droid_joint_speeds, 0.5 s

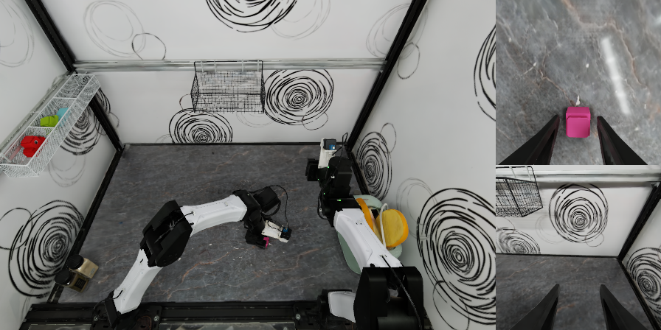R joints 0 74 48 11 0 0, 429 -303 265, 97 0 -25, 0 -100 0, 56. L joints -55 132 104 -51 16 53, 241 -124 26, -12 -30 -94, -94 34 1, 55. Camera -119 -55 881, 64 -1 -77, -1 -100 1

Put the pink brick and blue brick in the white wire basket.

[0.00, 0.00, 0.00, 0.00, 0.00, 0.00, 0.39, 0.00, 0.00, -0.01, 0.01, 0.01, 0.01, 0.40]
